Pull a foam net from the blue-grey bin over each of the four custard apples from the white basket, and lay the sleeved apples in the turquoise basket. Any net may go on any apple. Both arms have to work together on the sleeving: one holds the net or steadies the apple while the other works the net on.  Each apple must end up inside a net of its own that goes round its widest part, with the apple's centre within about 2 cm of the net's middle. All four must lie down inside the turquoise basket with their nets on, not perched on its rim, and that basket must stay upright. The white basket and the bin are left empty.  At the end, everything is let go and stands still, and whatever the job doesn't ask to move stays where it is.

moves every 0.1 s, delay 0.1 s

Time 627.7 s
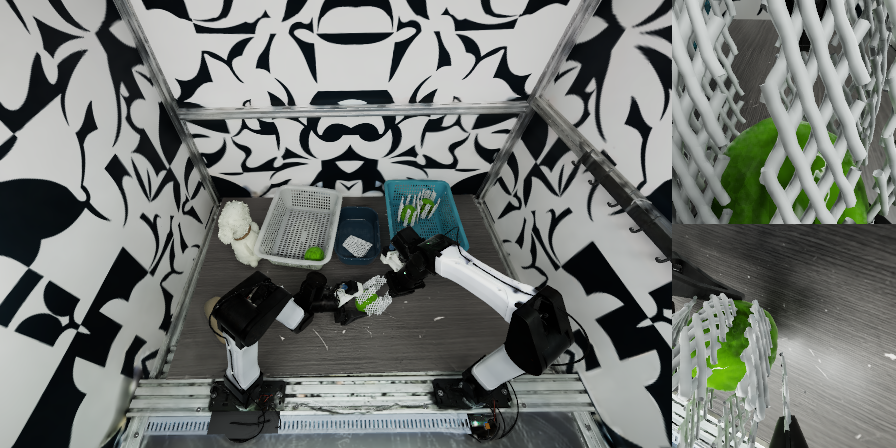C551 R541699345468595497591531527002 L524715345594532514515499401067

R498489497485528500499 L499502498
R498490497485528499499 L499502498
R498490496485528499499 L499501499
R498490495484528499499
R498490496485528499499
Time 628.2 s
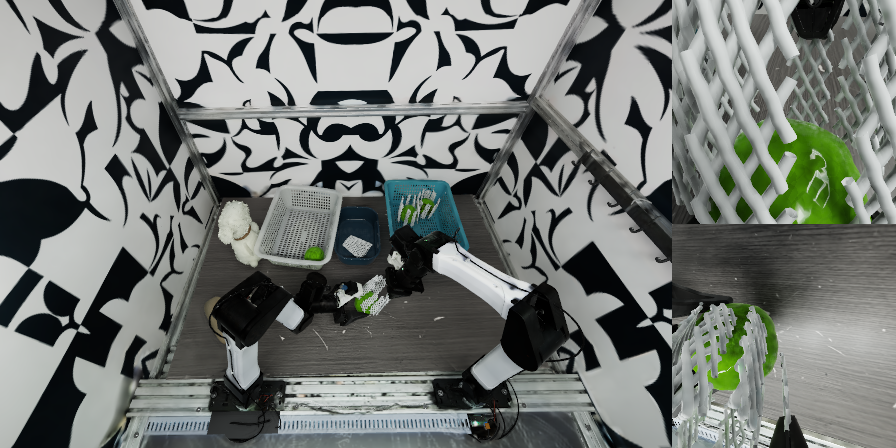C551 R540698342469594490595531492002 L524716344593533514515499401067

R497490497485528499499
R497490497485528499499
R497490497485528499499
R499492499492516499499
R501494502499503500499
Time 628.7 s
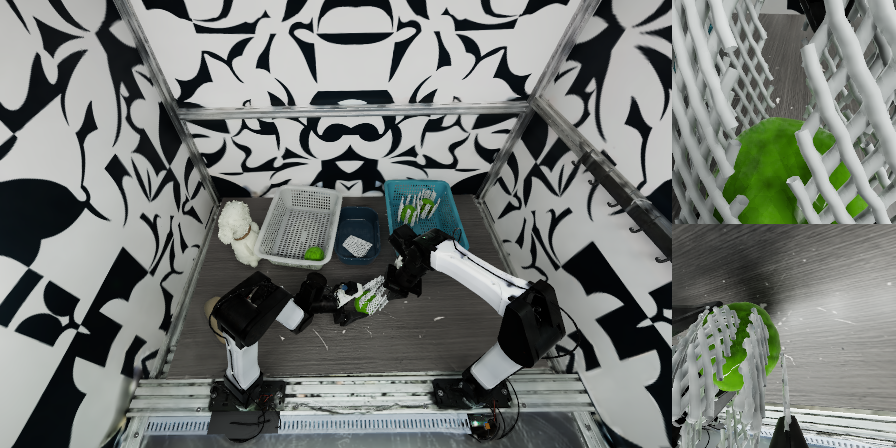C551 R539697341467593486590527466002 L524716344593533514515498401067

R502495504504493501499
R503496505508487501499
R504496505510483501499
R505497505511481501499
R505497505512480501499
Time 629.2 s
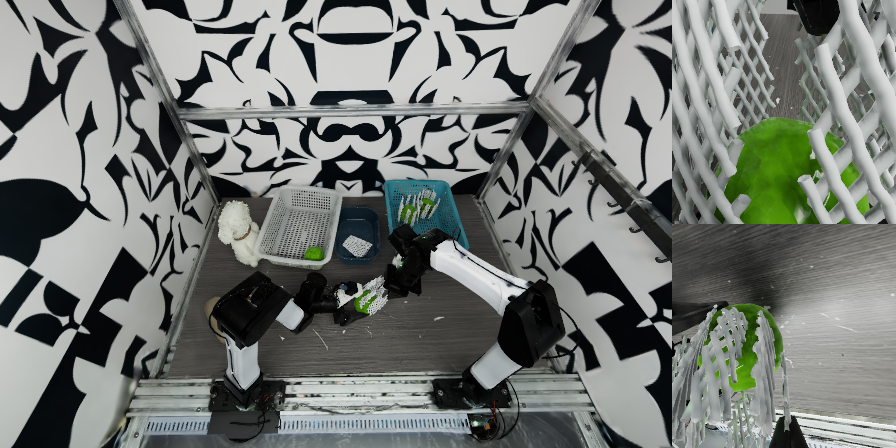C551 R539698343467594488593530481002 L524716344593533514515498401067

R505497506512480501499
R504496506513480502499 L501498499
R504495506513480502499 L501498500
R504495504510486501499
R504493503507491501499
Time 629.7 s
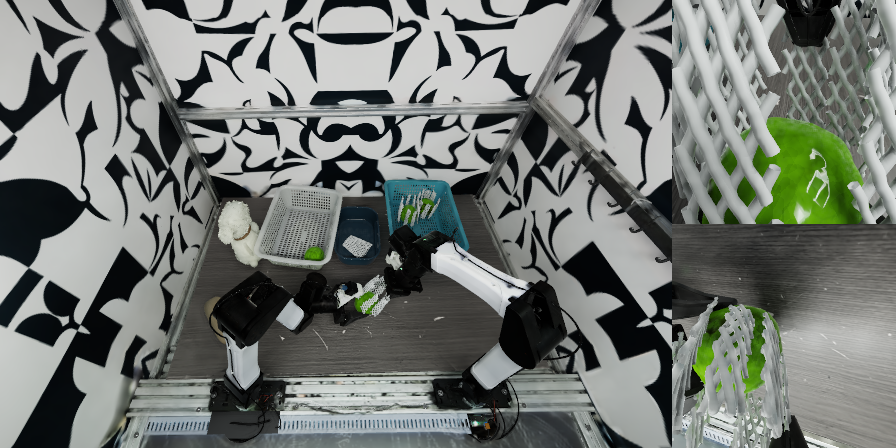C551 R539699344468594492594533508002 L524715344594532513514499401067

R503493502504496501499
R503493502503498501499
R503493501
R503493501
R503493501
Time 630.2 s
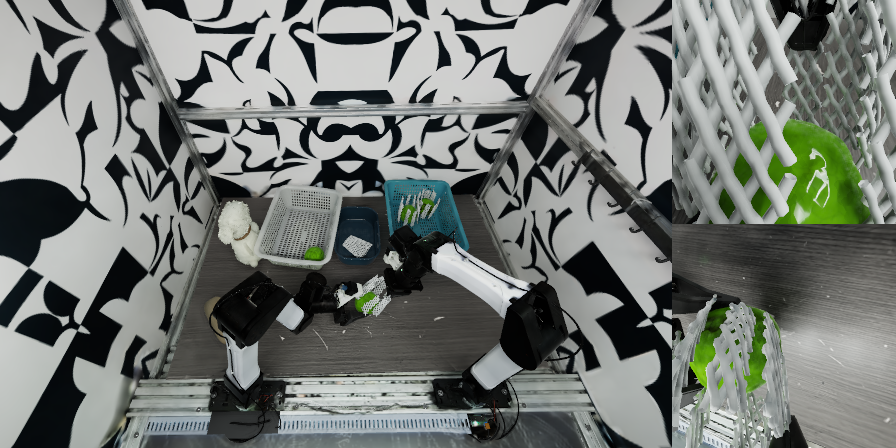C551 R540699344468595494594533513002 L524715344594532513514500401067

R503494501 L499502499
R502496501 L499504499
R501497501 L499504499
R500497501 L499504500
R500497501 L499504500
R500497501 L499504500
R499497502 L499504500
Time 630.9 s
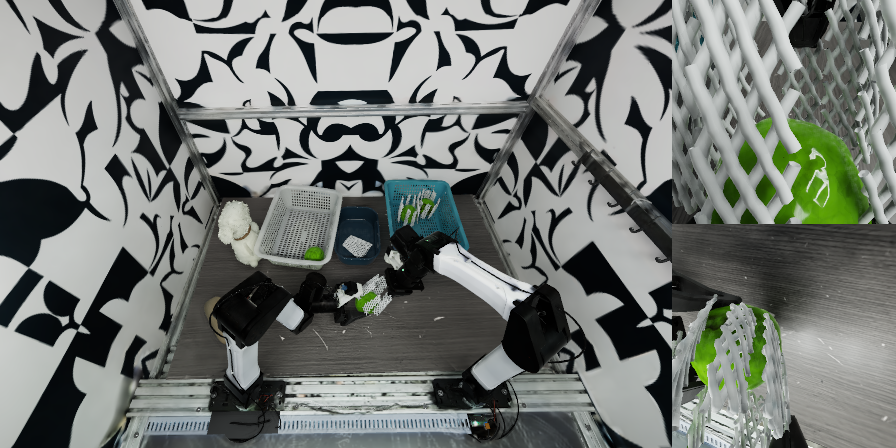C551 R540698344468594494593533514002 L524714344594531513514500401067

R499498502 L499503501
R499499502
R499499502
R499499501
hold
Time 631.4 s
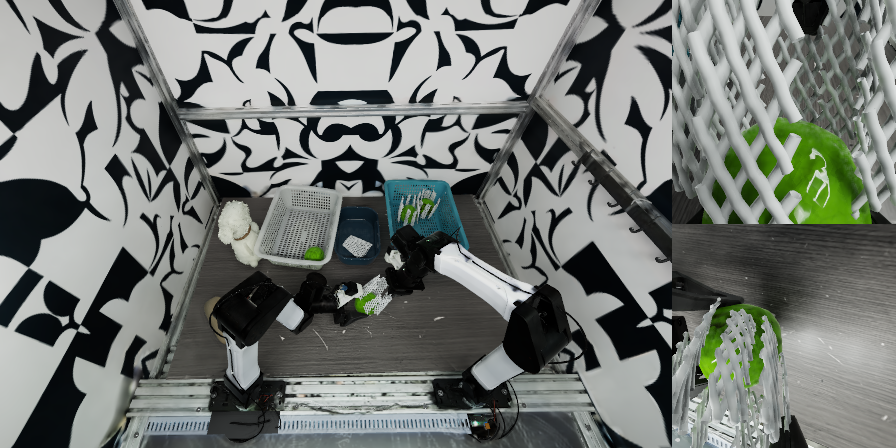C551 R540697344467594495593533514002 L524715344594533513514499401067

hold
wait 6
L501498500
L501498500
R499504498497506499499 L500499500
R498506497494511498499 L500501500
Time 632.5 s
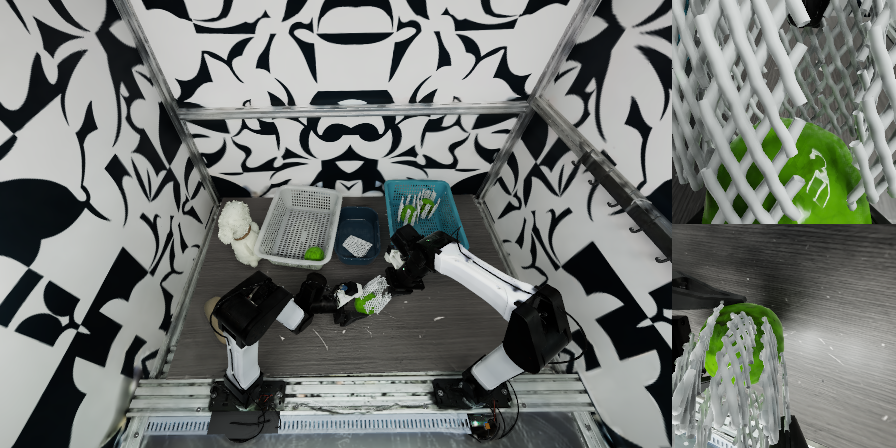C551 R540697344467594495594533511002 L524716344593533513515498401067

R497509496492514497499 L501503500501500498490
R497511496491516497499 L501504499
R496514496491514496499 L501503500
R496516495492511496499 L500502499501500497490
R496517496494507496499 L500501499501500497490
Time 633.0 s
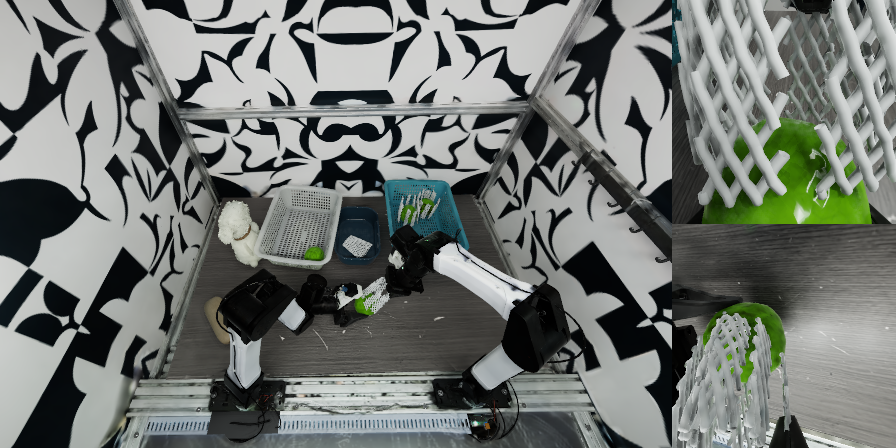C551 R540698344468594493595532494002 L524719344593533513515499401067

R496518496496504496499 L501499499502500496490
R497520497498500496499 L500499498501500496490
R498522498500497496499 L500499498501500496490
R499521498500496497499 L500497498501500496490
R499521499502493497499 L500496498501501496490
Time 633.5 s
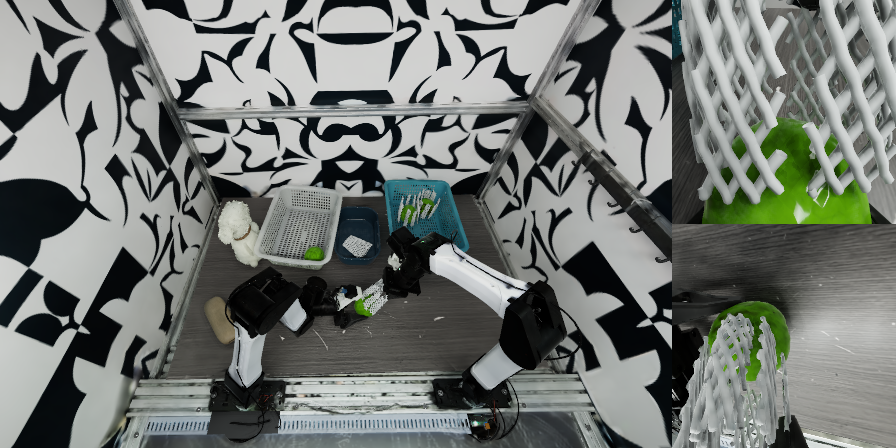C551 R539700343469595493595531491002 L524722344594532514515498401067

R500522500504489497499 L501495498502501496490
R500521500504489497499 L501494498502501496490
R500520501506486496499 L501494498502501495490
R499519501507483496499 L501494498502501495490
R499519500506485497499 L501494498502501495490
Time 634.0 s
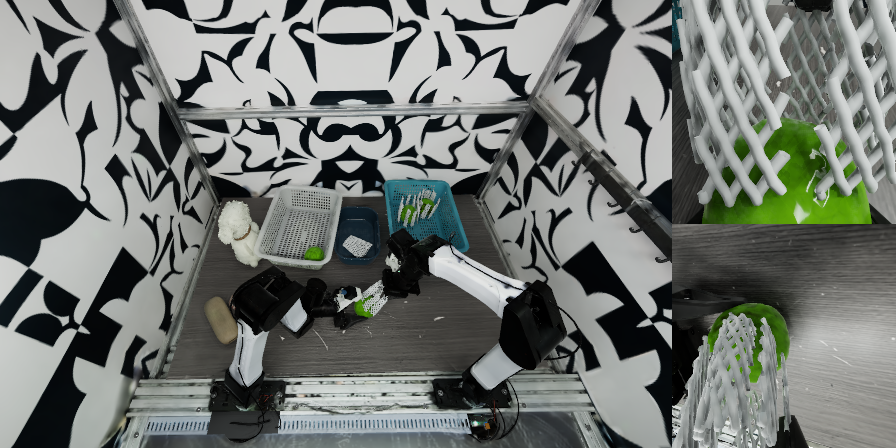C551 R539702345470595496595530504002 L524723345594531515516499401067

R499518499504489497499 L501493497502502496490
R498517498502493498499 L501493497501502496490
R498515497500495498499 L501494496501502497490
R498514497500496498499 L501493496501502497490
R498514496500496498499 L501494496501502497490
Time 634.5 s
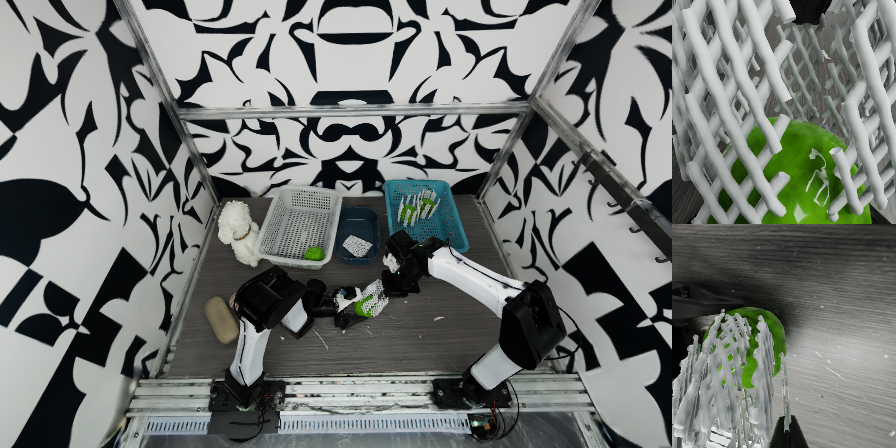C551 R539703345471596497595529510002 L524723345594530515516499401067

R499513497499497498499 L501494497501502497490
R499510497499498498499 L502494498501502498490
R500506498 L502494499
L502494500
L501495501
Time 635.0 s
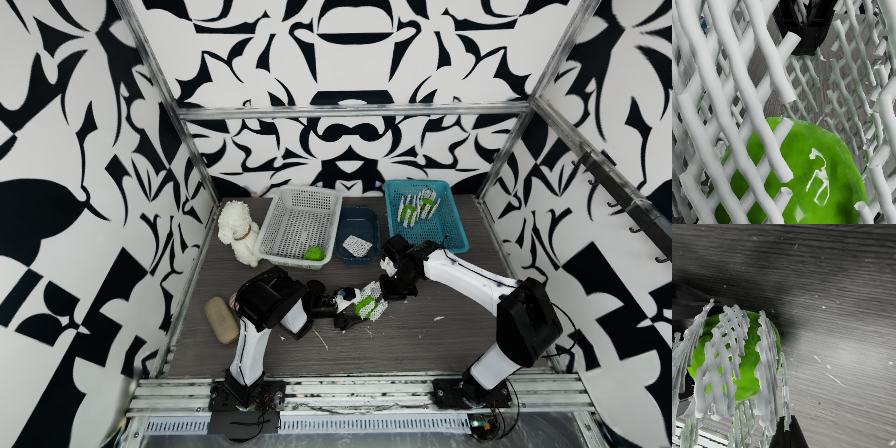C551 R538707344473596496595528513002 L524723344595529514515498401067

L501495501
L501495501
L502495500
L502495500
L501495501
L501495502
L501495501
L502496500
L501496501
L501496501
L501496502501500499525
L501496501501500499525
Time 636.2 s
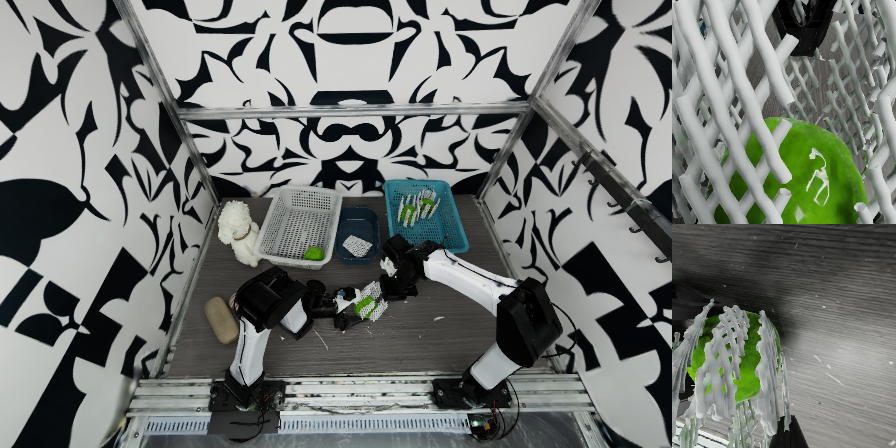C551 R538707343473596494595528513002 L524722344595529514515498401082

L501497501501500499517
R499499505 L502498500
R499499505 L502498500
R499499505 L502499500
R499499505 L502499500
R499499505 L502499500
R498500505 L502499500
R498502505
R497504504
R497506504
R496508504
R496509504
R495511504
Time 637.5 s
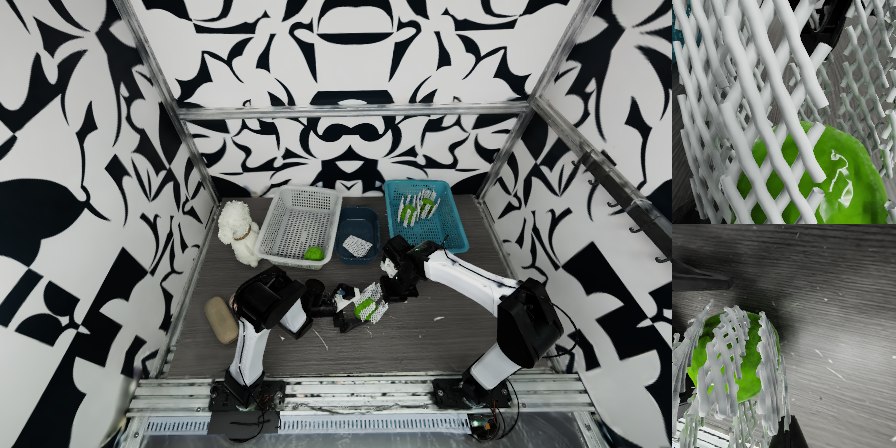C551 R538707343472596494595528513002 L524722344595529514515499401090

R495512504
R495512504 L501498500
R495511504 L501497500
R495511504 L501497500
R495511504 L502497500
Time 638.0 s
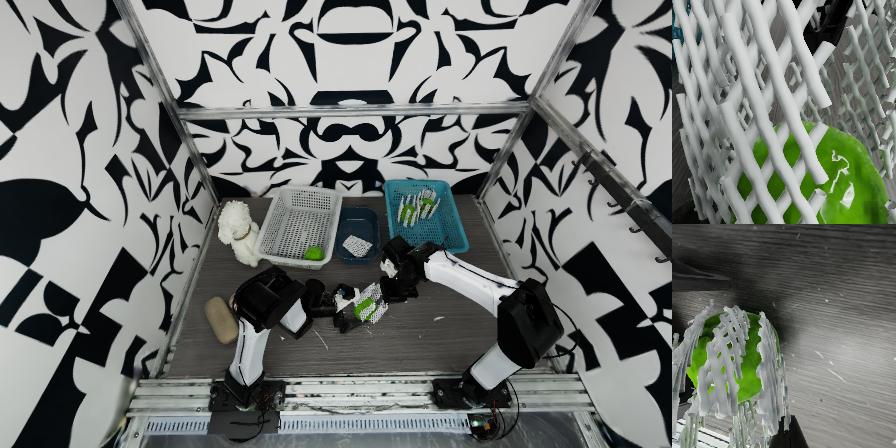C551 R538707343472596494595529513002 L523722344595529514515498401090

R495511504 L501497500
R495511504 L501497500
R495511504 L501497500
R495511504 L501497500
R495511504 L501497500
R495511504 L501497500
R495511504 L501497500
R495511504 L501497500
R495511504 L501497500
R495511504 L494496499
R495511504 L486495498
R495511504 L475491496
R496511504 L466487494
R499510499499501496499 L459482491501501501500
R503510494498501493499 L456480489500501504500
R506511491496501491499 L464485489499502504500
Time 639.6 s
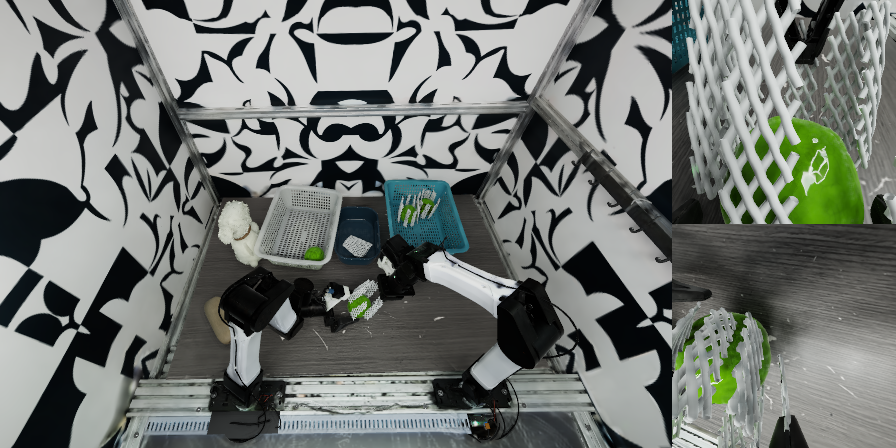C551 R535707346467594499594533514002 L513717344594528517518500402090

R509512489496500488498 L464487487496501509500
R513516487495500485498 L462490485493500514500
R516519486494499483498 L465494484492500514500
R522523488495500480498 L464496482489499517500
R530528488494501475498 L462499484486498521500
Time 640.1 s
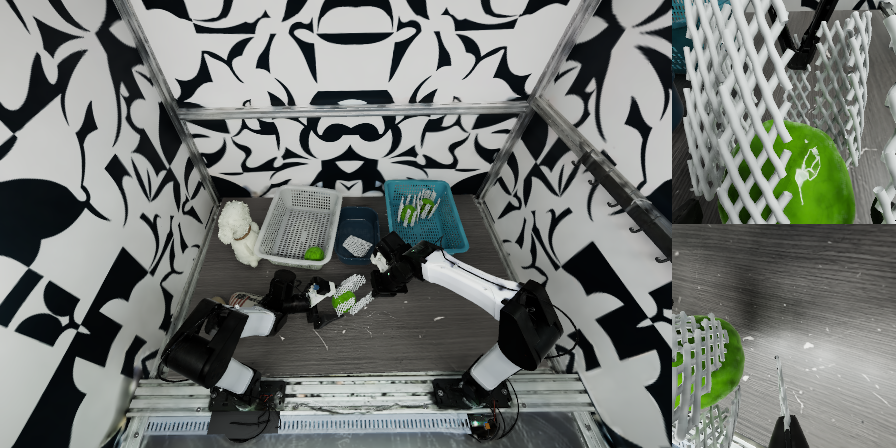C551 R528702346461592501591539515003 L501707343589540521521505402090

R531528488495502473498 L456498484485496525500
R532527488495501471498 L452494483485495526500
R533528485494501471498 L451496479483495527500
R523514485494501479499 L444521469476493533500
R517503488495501487499 L450552462469493531500
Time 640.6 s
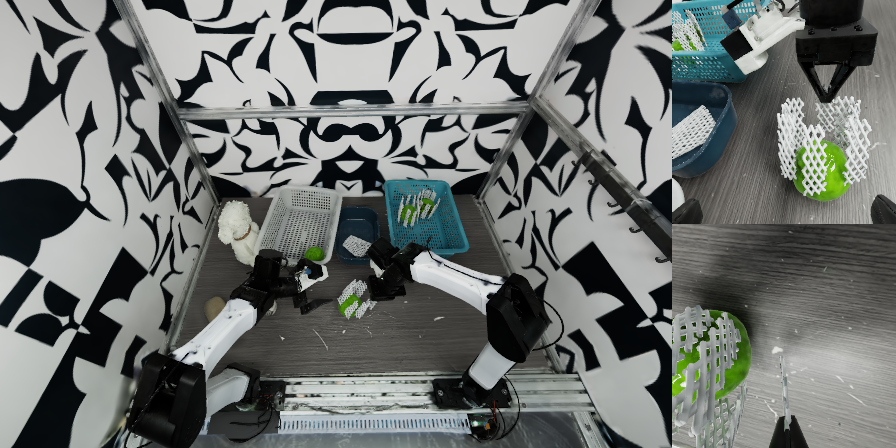C551 R532709346482598503597518515002 L491687348581551530526516405090

R514500489494500490499 L458559460469494527500
R514501489493501492499 L467555462473496521500
R512501489494501491499 L460542465475495524500
R511501489494500490499 L454532468477494527500
R509501489494500491499 L453528469478494526500
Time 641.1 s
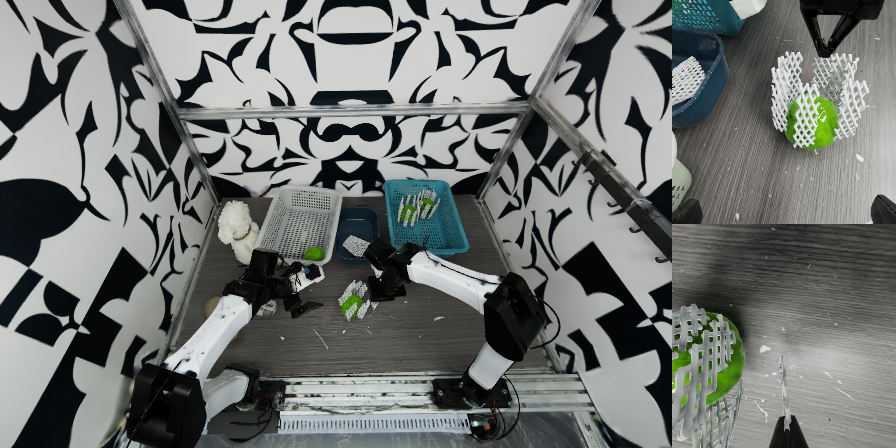C551 R533708346487599503598512514002 L485689346571564530530511405090

R508501489495500492499 L453531464477494526500
R509501489495500492499 L455537460475495525500
R509501489495500493499 L457537460474496525500
R508501491496500494499 L460534461475497523500
R507500492496500494499 L462534461476497521500
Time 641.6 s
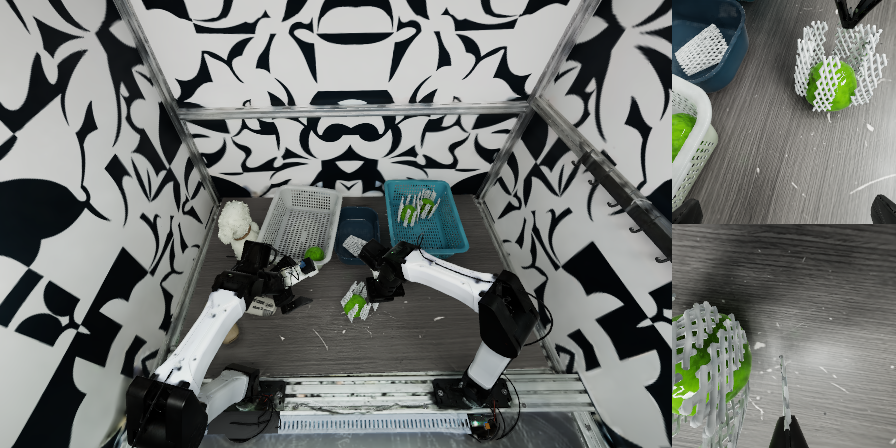C551 R533709345492600502599507514002 L478686346559574532534513407090

R506500492496500495499 L465536461476497519500
R504500493497500494499 L469538461476498517500
R502500494498500494499 L472537463477499515500
R500499496499500494499 L474536464478500514500
R499499498500501494499 L475535464479500513500
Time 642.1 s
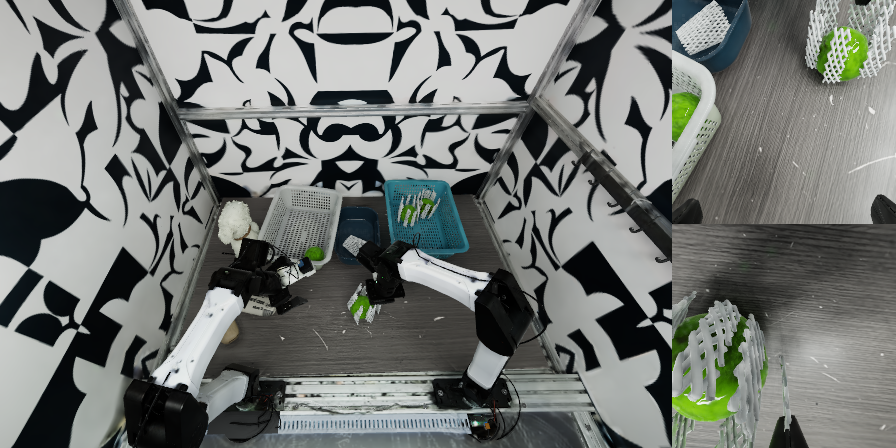C551 R534709343499600500599501514002 L475687345555577531535513407090

R499499498500501493499 L476535465479500513500
R499499498501501493499 L476535465479500513500
R499499498501501493499 L480533465479500511500
R501499498501501493499 L485529465480501509500
R500499499500501493499 L490524466482501506500
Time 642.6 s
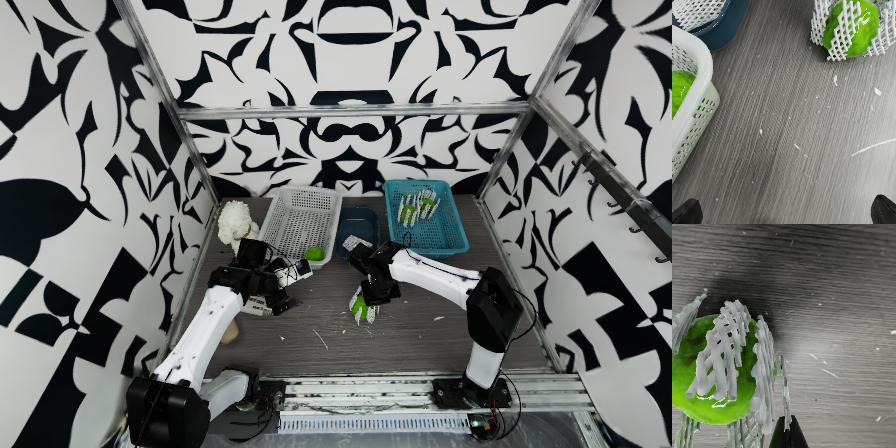C551 R533708343508600501599492514002 L470691343548583528535511407090

R499500499500501493499 L494519469484501504500
R500500499500501495499 L496513473486501502500
R501500499500500497499 L498508479489500501500
R502500499 L499505483491500500500
L499503488494500500500
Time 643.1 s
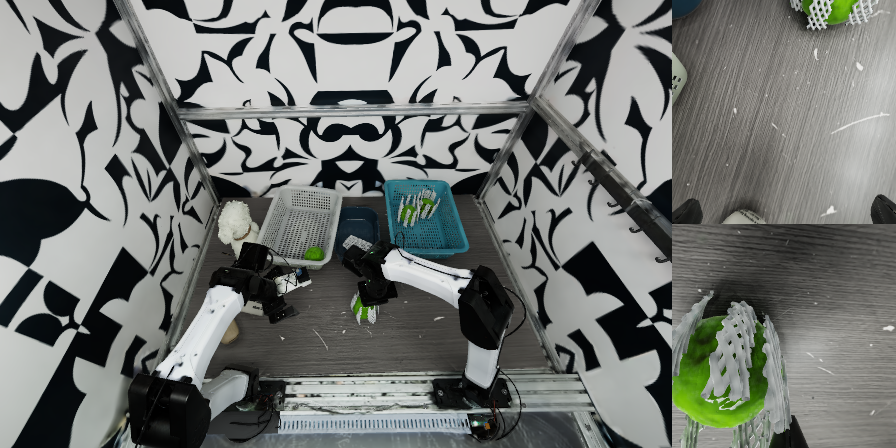C551 R532708343513599502598487514002 L469695338546587519534503406090

L500502492496500500500
L501501496
hold
hold
hold
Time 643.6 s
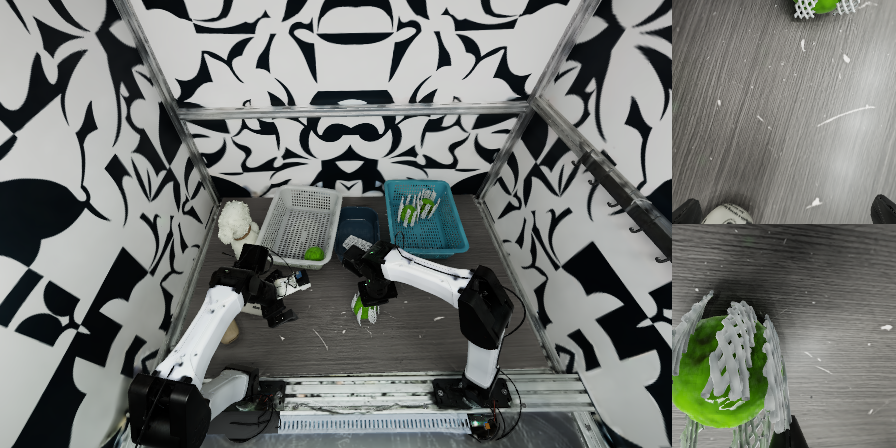C551 R532708343513599502598487514002 L469695336545588516534500406091

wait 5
R500503500
R500506500
R500506500
R500508500
R500511500
R500512500
R500513499
R501511499
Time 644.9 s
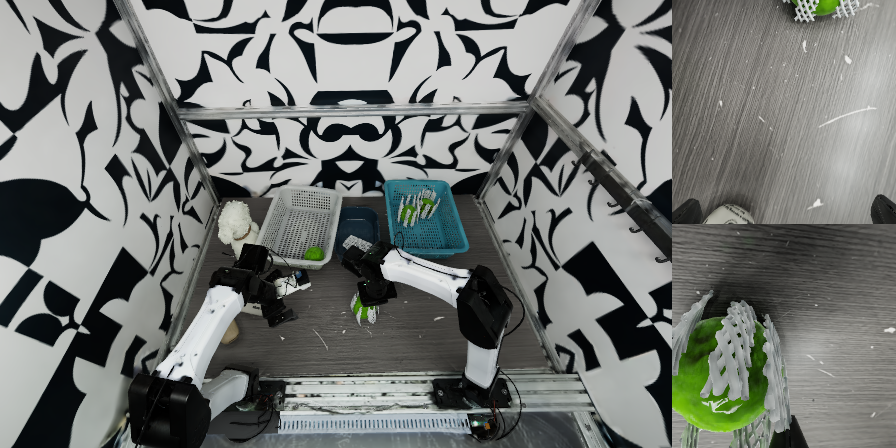C551 R532710343512599502598487514002 L469695336546587517534500406091

R502509498
R502508498
R502507498
R502507498
R502507498
R502506498
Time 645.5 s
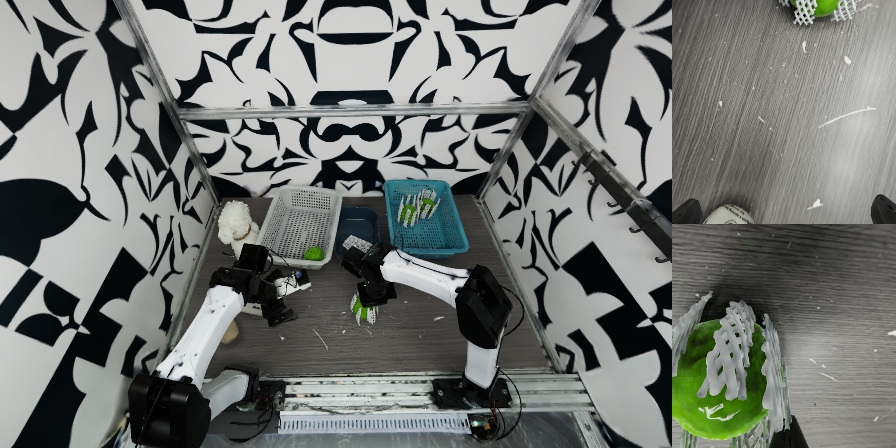C551 R532711343513599502598487514002 L469695336546587516534500406091

R501503498
R501502499
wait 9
R503486501
R506470504500499500499
R514455514501497500499
R520443525503494501499
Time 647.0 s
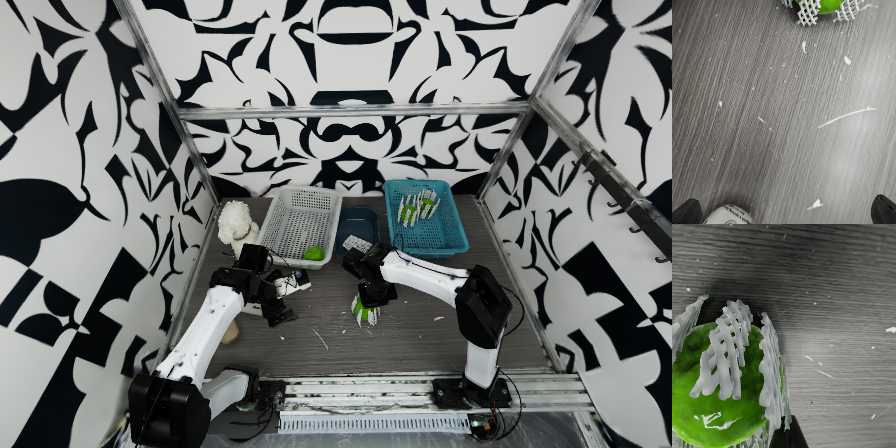C551 R534708343515599500598486515002 L469695336546587516534500406091

R529439537506492502499
R536438541509489502499
R539437542512487503499
R539434544516485503499
R539432545518485503499
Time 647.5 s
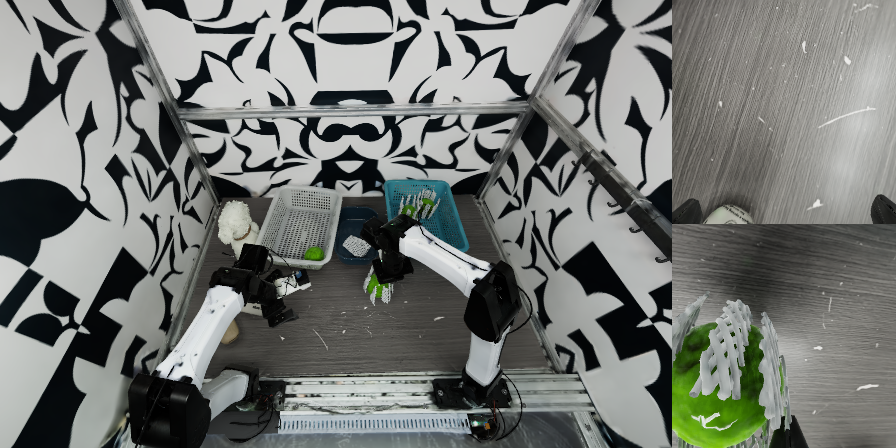C551 R547691360511599507597488522002 L469695336546587516534500406091

R538432546518484502499
R536441543517486501499
R533449538515487499499
R531458535513487498499
R520466525510490498499
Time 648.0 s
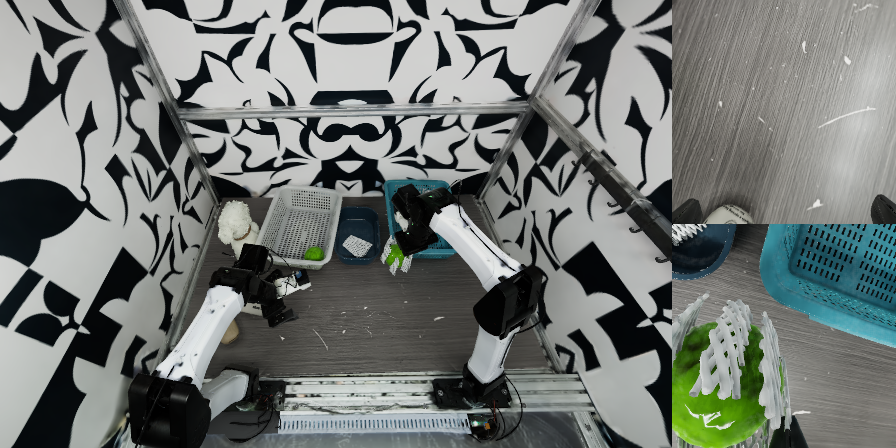C551 R559677373508598519594486532002 L469695336546587516534500406091

R521474528509491498499
R523481531508491497499
R528481538509491498499
R522480531509493499499
R520479533511492499499
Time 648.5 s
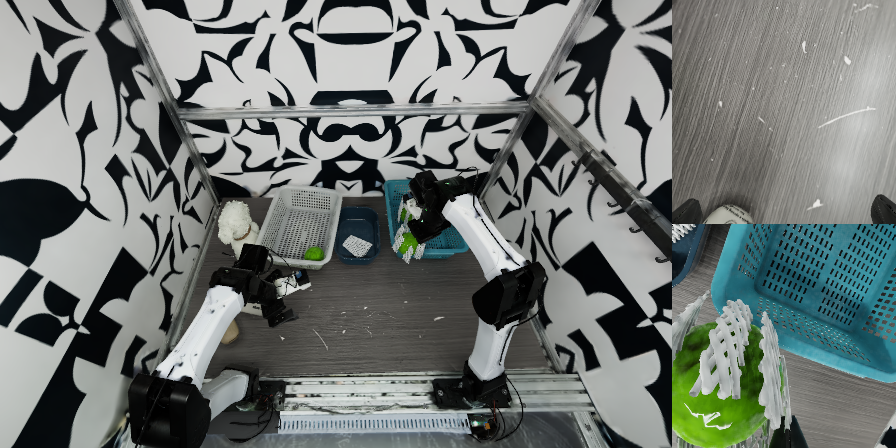C551 R570676383510597522590482539002 L469695336546587516534500406091

R520479535512491499499
R524479542513491499499
R520480536512494500499
R520480536513493500499
R520479538515492500499
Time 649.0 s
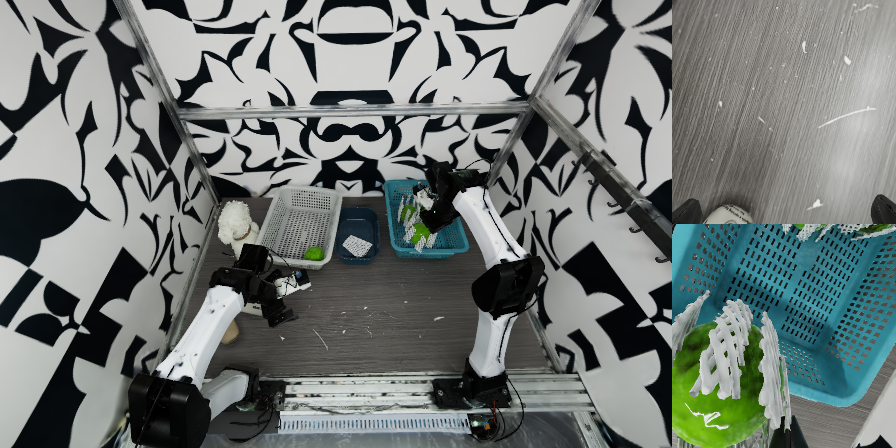C551 R579676392511596526587478544002 L469695336546587516534500406091

R523477544517491500499
R519477538516493500499
R520476539517493499499
R519475541517492499499
R524474547519491498499
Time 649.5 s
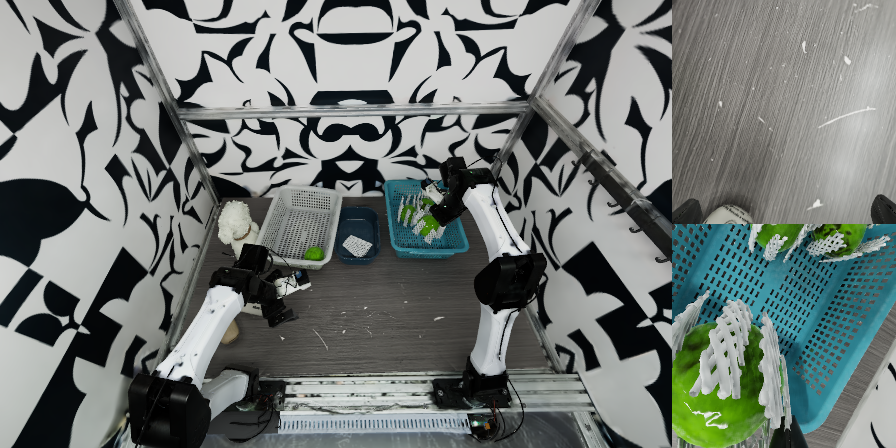C551 R587677402510594534583473549002 L469695336546587516534500406091

R519475539517493499499
R521478538516493498499
R521478541515491498499
R525479547516490497499
R523493542514490497499
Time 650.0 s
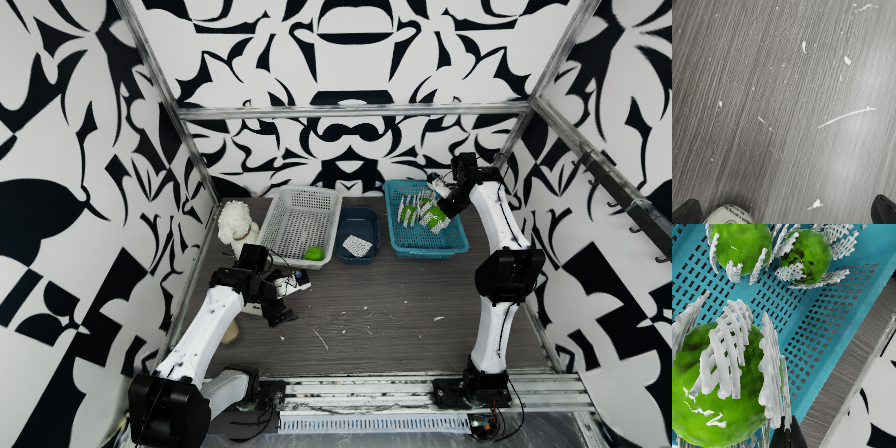C551 R597679415509590543578467553002 L469695336546587516534500406091

R518505533512490497499
R510512527510489497499
R504517523508489498499
R503516522507490499499
R502515520506491499499
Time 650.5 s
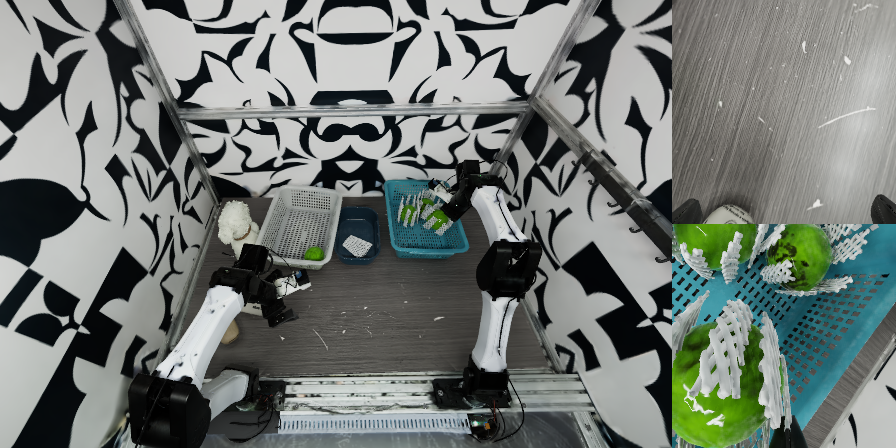C551 R601692419507591541572467561002 L469695336546587516534500406091

R502515518503493500499
R502512516502494500499
R502507514501494501499
R502498514503495501499
R502490514504496501499
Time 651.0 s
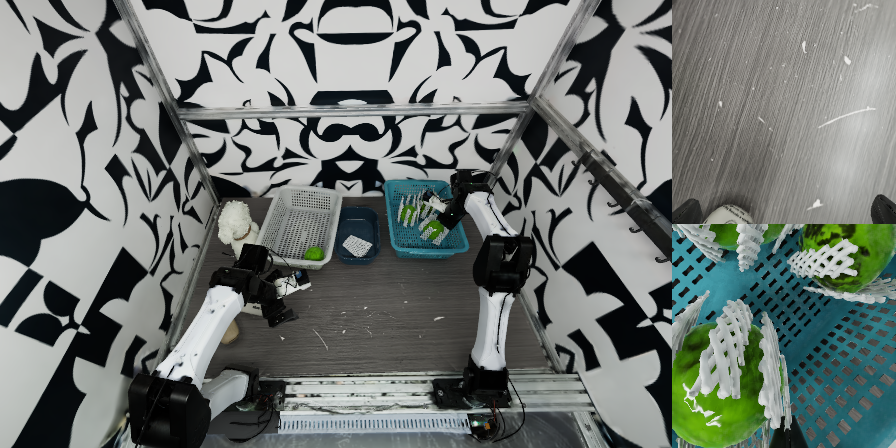C551 R601706420504594533567473569002 L469695336546587516534500406091

R502486513505497501499
R502486513505497501499
R502489512504498501499
R502490511504498501499
R503492511503498501499
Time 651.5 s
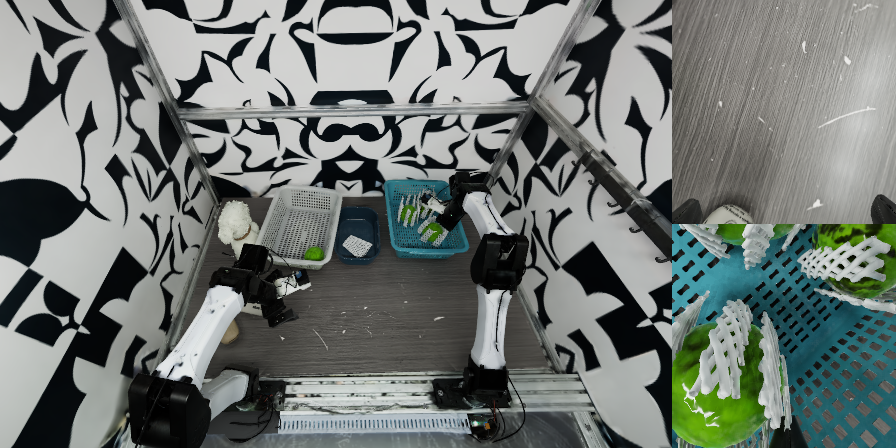C551 R600708420503595531565474572002 L469695336546587516534500406091

R503494511503498501499
R503495511503498501499
R503494510504499501499
R503494510504499501499
R503494510504499500499
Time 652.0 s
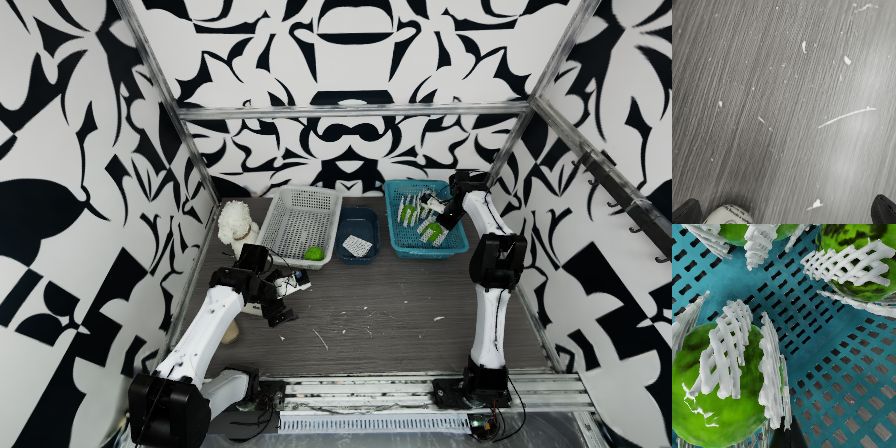C551 R600708420502595530564476573002 L469695336546587516534500406091

R503494510504499500499
R503494510504500500499
R503494509504500500499
R502494508504500500499
R501495507503500500499
R501495506503500500499
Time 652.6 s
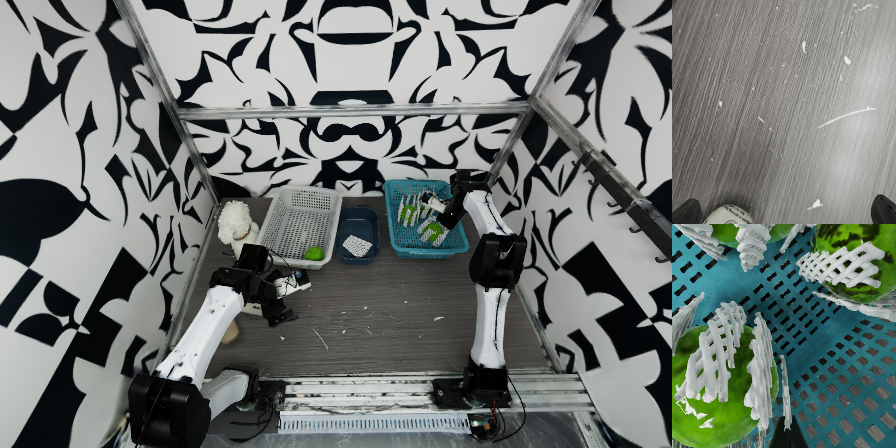C551 R601707422502595531564475573002 L469695336546587516534500406091

R501495505
R500497503
R499497503
R499497502
R499497502
R499497502
R499497501
R499497501
R499498501
R499498501
R499498500
R499498500
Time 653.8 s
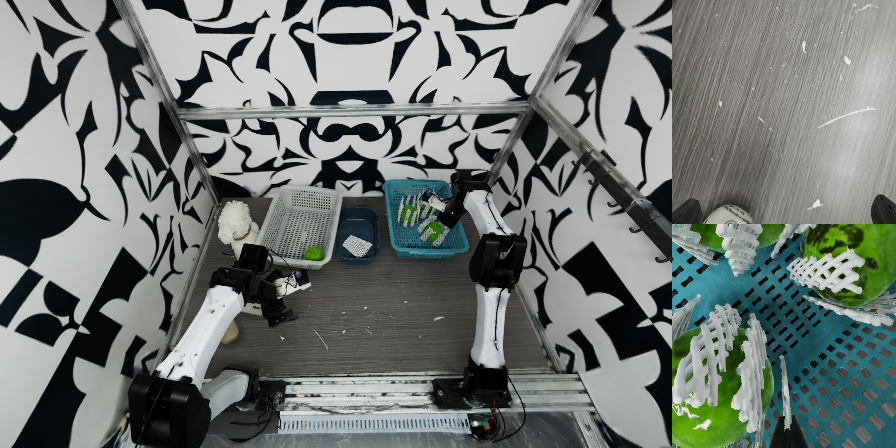C551 R601707423502594533564473572002 L469695336546587516534500406091

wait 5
R500500500500500500521
R500502500500500500521
R500503498500500500515
R500505494
R500497489496500500500
